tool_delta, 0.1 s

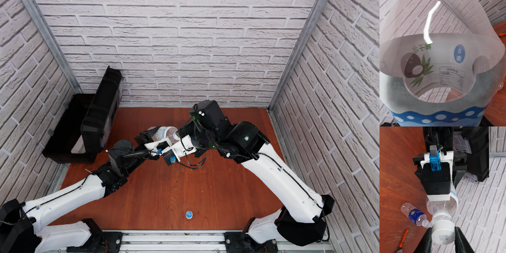R -19 510 373, -56 65 52, -45 -76 47, 28. L -97 606 450, 60 8 80, 48 77 -43, 60. Camera 893, 1 78 63, 100 -2 0

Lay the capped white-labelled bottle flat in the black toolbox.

R500501515501501563488 L505500499499504500488
